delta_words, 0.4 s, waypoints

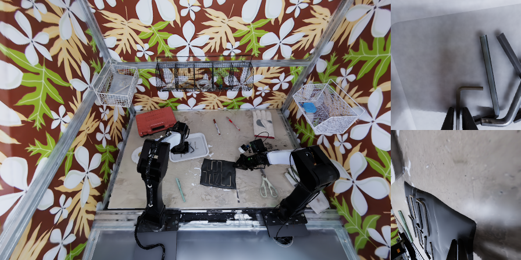R 216 876 403, -69 72 9, 72 69 -8, 0. L -105 876 500, -2 98 18, 100 1 6, 11. Camera 892, -1 79 61, 100 2 0

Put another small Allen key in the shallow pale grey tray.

R right 9 down 22 near 6 tipnear 2 cw 1 tipright 4 L right 6 up 47 away 1 tipaway 5 tipright 1 close 1
